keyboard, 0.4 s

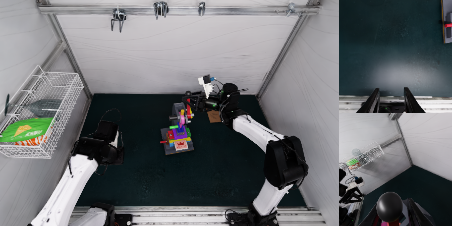R 78 561 556, -95 3 31, 29 42 86, 36. L -219 697 333, 0 94 34, 100 0 2, 40. Camera 877, 1 77 64, 100 -1 0

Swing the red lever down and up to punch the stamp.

R> a1 f3 w6 k3 j1 x1
